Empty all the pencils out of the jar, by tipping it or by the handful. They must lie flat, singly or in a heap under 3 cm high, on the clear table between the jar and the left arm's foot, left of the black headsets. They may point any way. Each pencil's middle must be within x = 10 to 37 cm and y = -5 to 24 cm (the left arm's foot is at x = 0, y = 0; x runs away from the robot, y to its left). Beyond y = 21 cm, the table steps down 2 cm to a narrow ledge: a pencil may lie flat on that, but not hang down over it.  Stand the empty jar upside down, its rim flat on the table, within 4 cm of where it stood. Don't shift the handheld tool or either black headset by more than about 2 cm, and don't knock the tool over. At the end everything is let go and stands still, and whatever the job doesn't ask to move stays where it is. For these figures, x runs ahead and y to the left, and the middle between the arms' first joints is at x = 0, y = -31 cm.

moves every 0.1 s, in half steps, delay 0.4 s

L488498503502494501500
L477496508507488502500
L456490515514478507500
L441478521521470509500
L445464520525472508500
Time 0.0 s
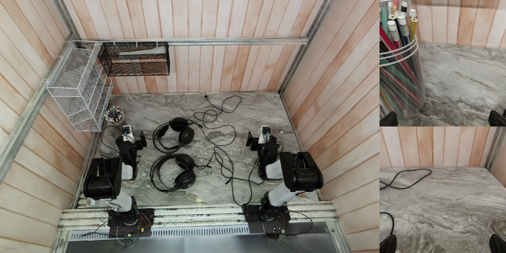C555 R591724395508520598600496492094 L427721396487521597599496514094

L444448522529472509500
L448442523530476511500
L450448523527476510500
L455456517523478511500
L465458515521482509500
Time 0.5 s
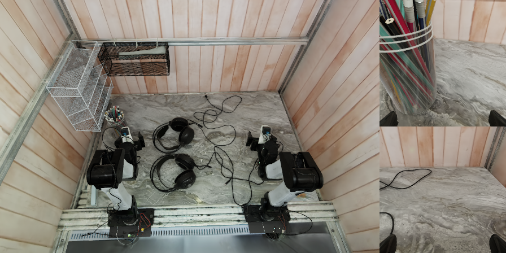C555 R591724395508520598600496492094 L421726397477520595597498524094

L466462513520484507500
L468462512518484508500
L468466512518484506500
L468466512516484506500
L473470509514488507500
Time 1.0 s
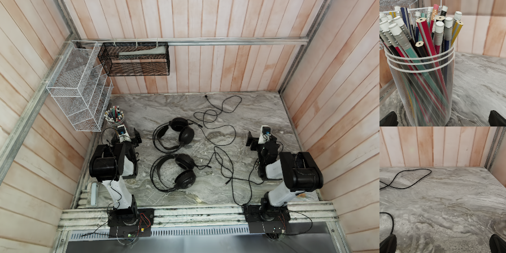C555 R591724395508520598600496492094 L415723400467511594594500533094

L479472505512490505500
L484476504509492504500
L487476505509494504500
L489478505509494504500
L489478507509496504500
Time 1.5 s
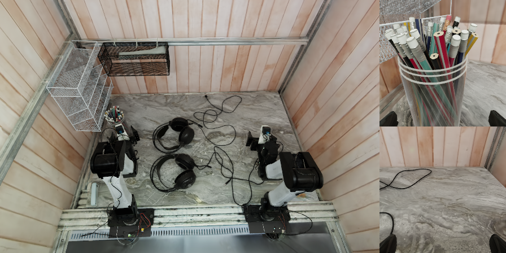C555 R591724395508520598600496492094 L412721401461506592592500539094

L491482504507496502500
L495488503
L498496500
hold
hold
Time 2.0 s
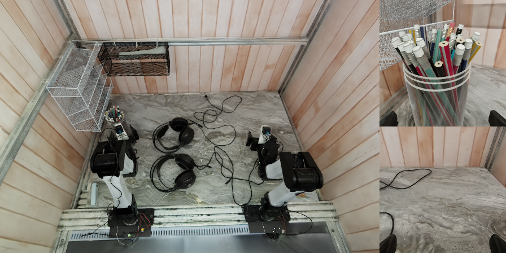C555 R591724395508520598600496492094 L411719402459502591591500541094

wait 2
L488500519
L476502537
L465508558496502499500
L468524568491504498500
L478530559487506497500
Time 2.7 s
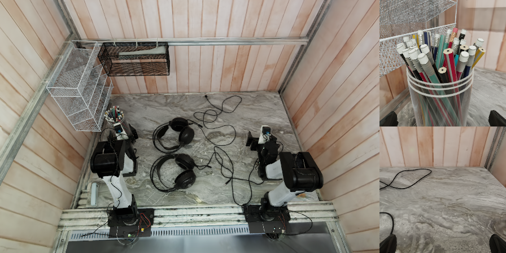C555 R591724395508520598600496492094 L410718402458501591591500542094

L487534547487506497500
L496534524487506497500
L501530512489504497500
L505528505489504497500
L505522503491504498500
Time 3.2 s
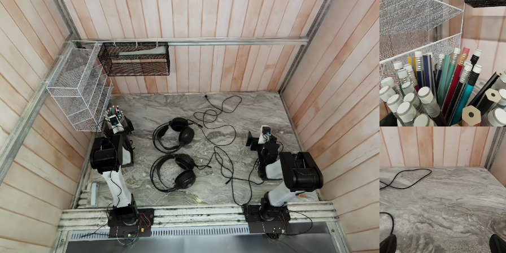C555 R591724395508520598600496492094 L403715413456498590590499544094

L505520503493504498492
L505518503493504498492
L503516503493504498484
L502516501495502497484
L500516500495500497492
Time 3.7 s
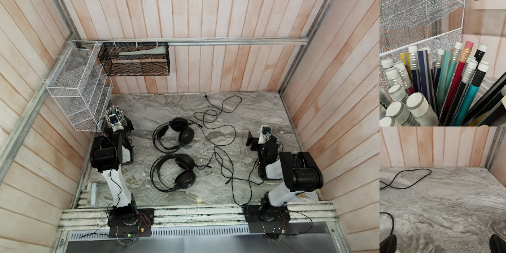C555 R591724395508520598600496492094 L402717415457501590590499543090

L500514500495500497492
L502498500491502496492
L501482498486502495490
L504468493471504491490
L509456487460506487490
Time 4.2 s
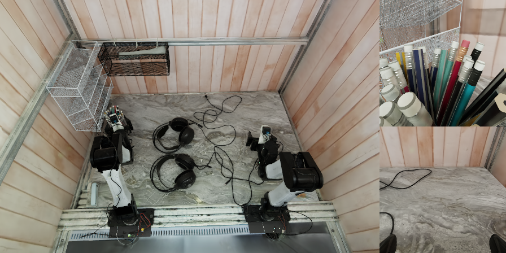C555 R591724395508520598600496492094 L403717415458501591591499542086

L516460484453506485490
L520466481452506483490
L525476475452506483490
L530484470452508483490
L532484465454508483490
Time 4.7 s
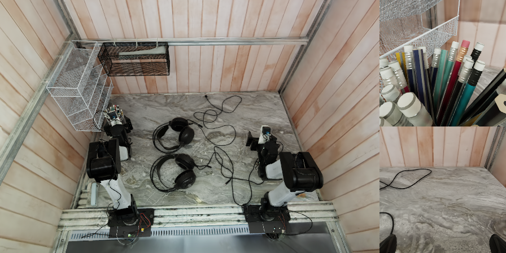C555 R591724395508520598600496492094 L404715414461522590592503539086

L534478465459506484490
L538478464459506484490
L542480463459508484490
L540484463459508484490
L536490464459506485490
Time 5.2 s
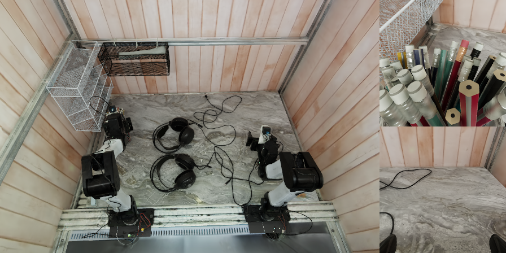C555 R591724395508520598600496492094 L407717410468554578594506535086

L533500469457506486490
L532514471455506484490
L527524475452506483490
L523524476452508483490
L518530481453508485490
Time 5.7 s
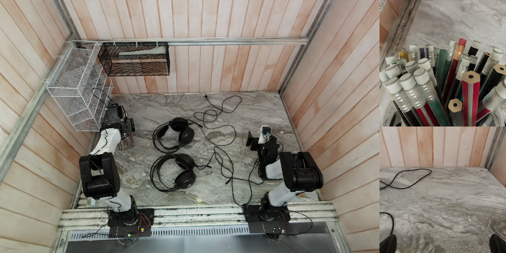C555 R591724395508520598600496492094 L413718403480580556596505528086

L514536482453508485490
L510542483451510485490
L506542482453510487490
L503528481465508490490
L502516477471506491490
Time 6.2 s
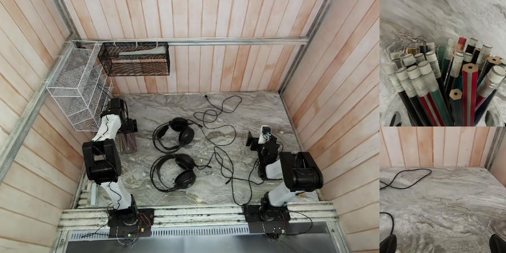C555 R591724395508520598600496492094 L417726401491595530597502523086

L502508477473506492490
L500506485482506494490
L500508485489504497490
L501508481492504500490
L502502485
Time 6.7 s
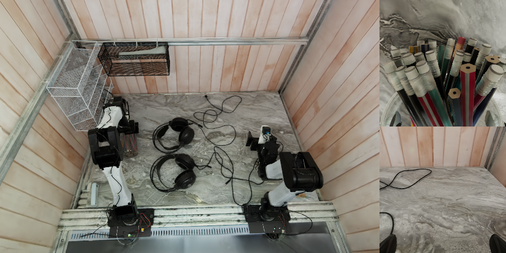C555 R591724395508520598600496492094 L418736400499600505598500520086

L502508485
L502514485
L502520485
L502518483494502501490
L502518483494502501490
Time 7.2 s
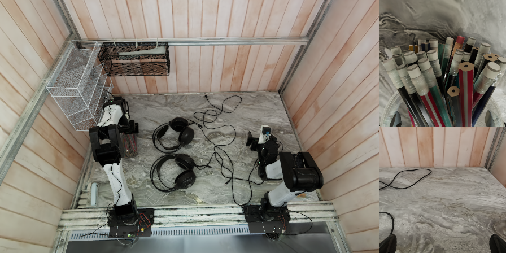C555 R591724395508520598600496492094 L418738401501600501598499519086

L502516485
L503514487
L503514487
L503514487
L503514487
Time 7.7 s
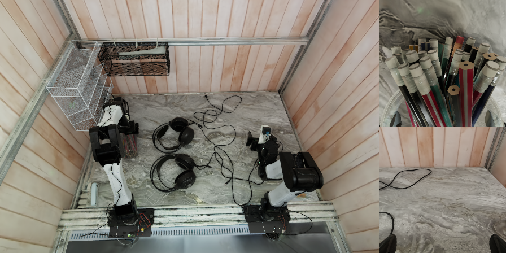C555 R591724395508520598600496492094 L418738400501600501598499519086

L503514487
L503514487
L503514487
L503514487
L503514487
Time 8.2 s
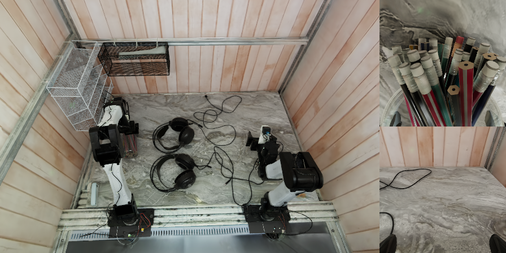C555 R591724395508520598600496492094 L418738400501600500598499519086

L501514487
L503514487
L503514487
L503514487
L503514487
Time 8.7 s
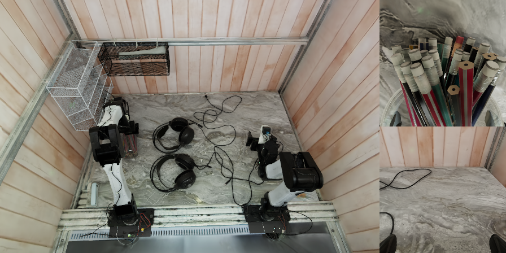C555 R591724395508520598600496492094 L418738400501600501598499519086

L503514487
L503514487
L502506493
L500500500
L500500500496502501514
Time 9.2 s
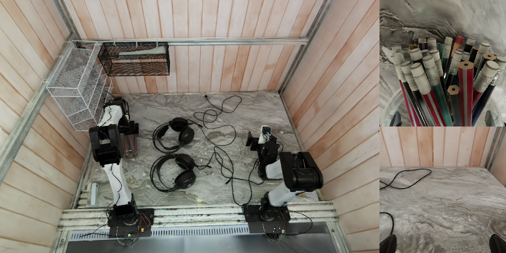C555 R591724395508520598600496492094 L418738400501600501598499519086

L500500500496502501508
L501500498498502500506
L501496498
L500492500
L500492498
L502486485505502503500
L504478474513502503500
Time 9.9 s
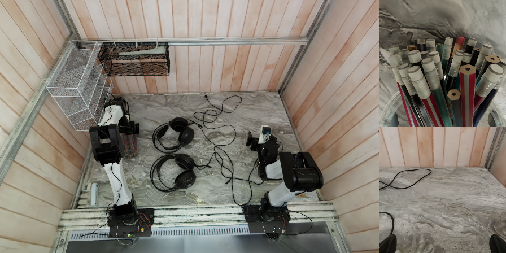C555 R591724395508520598600496492094 L418739400501600499598499519092

L510468448526502506500
L511452437543502508500
L506450466541502508500
L502458483550500510500
L500474494552500510500
L501490481539500509500
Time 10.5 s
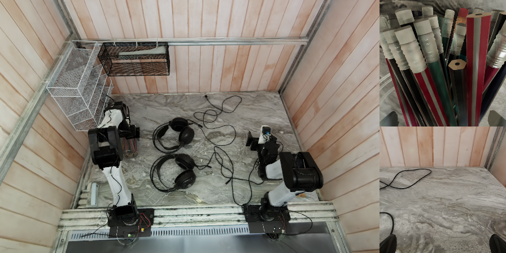C555 R591724395508520598600496492094 L419740393501600501598499518092

L499478494548500509500
L498474509556500511500
L499482504546500509500
L497480511550500510500
L494480524556500511500
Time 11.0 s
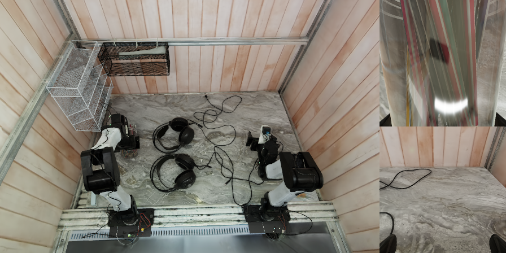C555 R591724395508520598600496492094 L421735382497597526598498517092

L495488520563500511500
L493484529567500514500
L490476544574500515500
L489470548576498514500
L488464550578498515500
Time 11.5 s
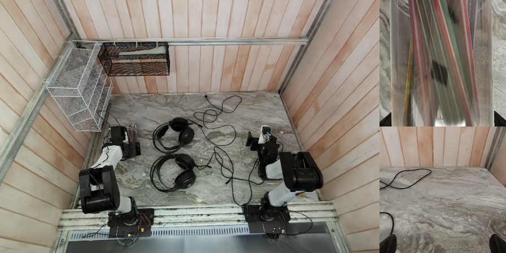C555 R591724395508520598600496492094 L422737377494589545599498517092

L488456550582498515500
L488446550567498512500
L489438546552498510500
L489436540539498507500
L493448529530498505500
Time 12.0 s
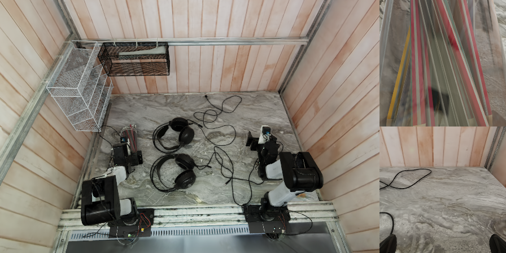C555 R591724395508520598600496492094 L422745376490570571599498516092

L494464518521498503500
L495472512517498502500
L494478510513498503500
L496482509511498501500
L496486507506498500500
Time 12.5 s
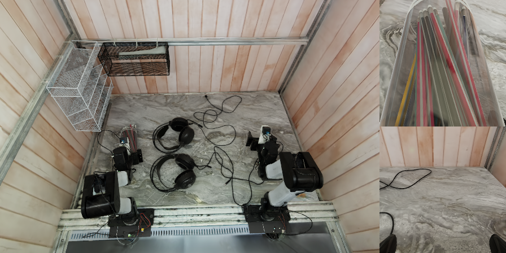C555 R591724395508520598600496492094 L422740380488557581599499515092

L497494503
hold
hold
L498500500500500500492
L500500500500500500492
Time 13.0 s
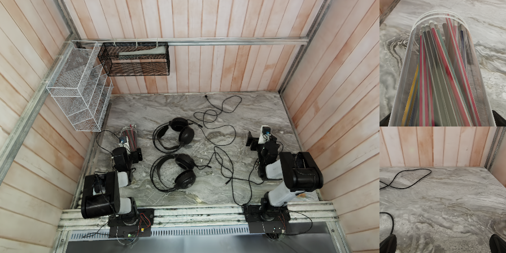C555 R591724395508520598600496492094 L421737381487551585599499516092

L500500500500500500484
L500500500500500500484
L500500500500500500492
L500500500500500500492
L501484489498500500492
L501466481496500499490
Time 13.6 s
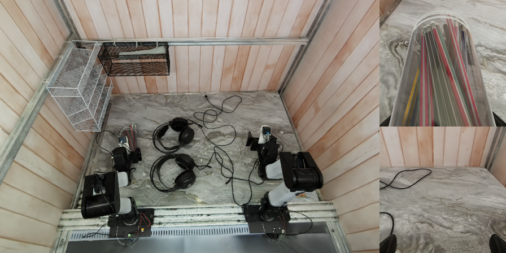C555 R591724395508520598600496492094 L421737381487551585599499516087

L503464454491502498490
L502464435489502499490
L505478431485504498490
L511496419479508497490
L516510409472510497490
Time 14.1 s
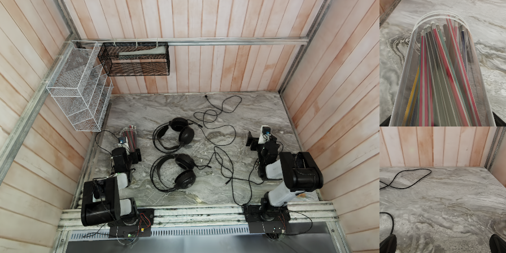C555 R591724395508520598600496492094 L421734378486553584599499517087

L517512413472512497490
L519504413472512497490
L521500410472512495490
L520488423476512496490
L522472424474514494490
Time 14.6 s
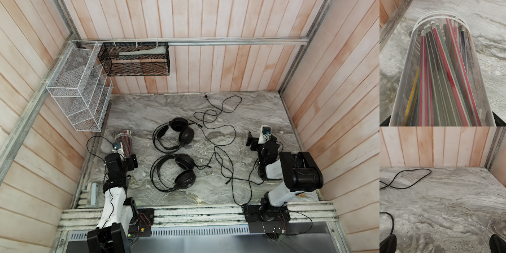C555 R591724395508520598600496492094 L419729363485557581598499520087

L524466424467514494490
L526464432459514492490
L527464444457514492490
L524466465454514489490
L517468479452510491490
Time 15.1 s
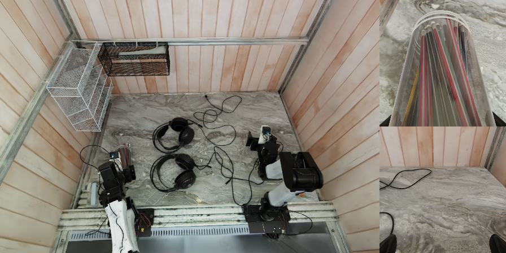C555 R591724395508520598600496492094 L420728348486571569598499520087

L509466496453510493490
L504464507453508493490
L499466504453504493490
L500468500453504493490
L503478464457506494490
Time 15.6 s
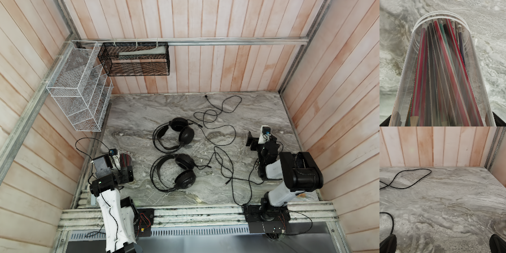C555 R591724395508520598600496492094 L422722343493586550599499516087

L503486431462508495490
L505490406464508495490
L506490402464510495490
L509488421470512497490
L509484430468512496490
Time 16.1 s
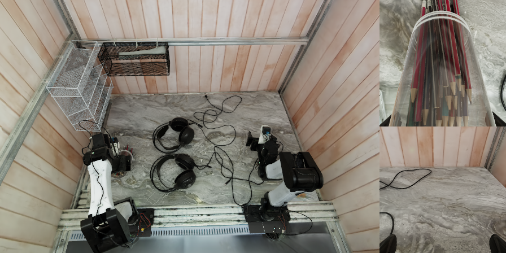C555 R591724395508520598600496492094 L421717345498597525599499513087

L508484434466510494490
L508484434463508493490
L510488434463506493490
L511490435466506494490
L511486429461504493490
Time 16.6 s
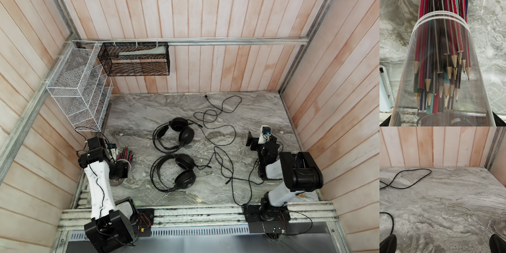C555 R591724395508520598600496492094 L419716336498599514599500511087

L508482426457504492490
L510484432461504493490
L513490437465504492490
L516494438467504494490
L516496440469504493490
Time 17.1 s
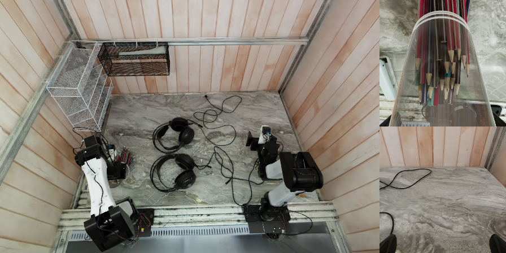C555 R591724395508520598600496492094 L418714333499600507600501509087

L516496442469502493490
L516496442469502493490
L517498444471502493490
L517500446473502492490
L518500448475502492490
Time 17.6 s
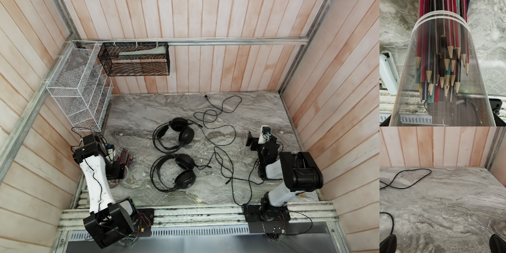C555 R591724395508520598600496492094 L417712332499600504600501508087

L519500454477500491490
L519500460482500492490
L517500469485500491490
L518500473488500493490
L517500477490500492490
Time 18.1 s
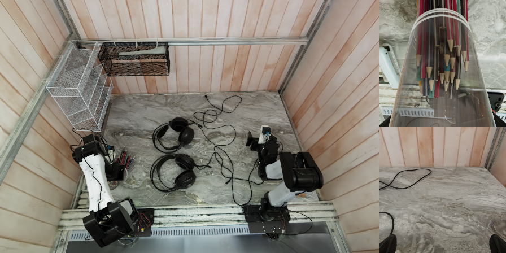C555 R591724395508520598600496492094 L417712330498600498600502507087

L515500478490500492490
L515500478490500492490
L515500478490500492490
L515500478492500492490
L515500478490500492490
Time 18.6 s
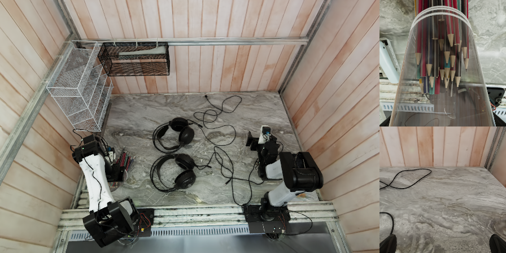C555 R591724395508520598600496492094 L417712328498600495600502507087

L515500478490500492490
L516500480490500492490
L516500480492500494490
L516500480492500494490
L516500480490500494490
L516500480490500492490
L512500489494500493490
L508500500496498493490
L505498521500500494490
L502496543503500497490
L499496562505500497490
L497498577510500500490
L493502578516500500490
L491502589523500502490
L487504598530500505490
L485504605533502506490
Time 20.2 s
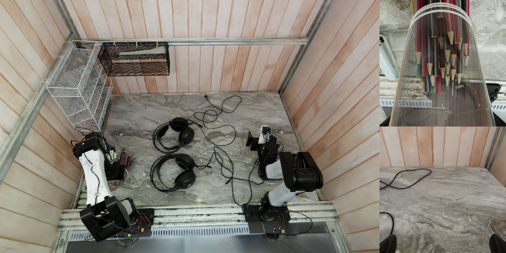C555 R591724395508520598600496492094 L419711329502599486600499508087

L482504608537500507490
L480506610539502509490
L479506613541502508490
L478508617544502510490
L477508621546500509490
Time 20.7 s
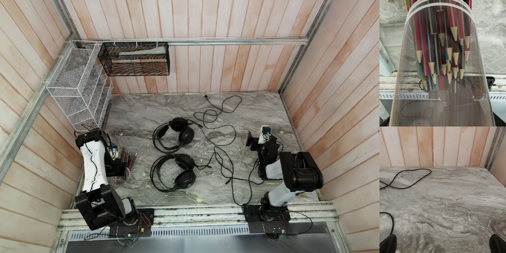C555 R591724395508520598600496492094 L420711330504597478600497509087

L477510621546500509490
L475508615548500511490
L474508612548500511490
L475508607548500511490
L475508607548500511490
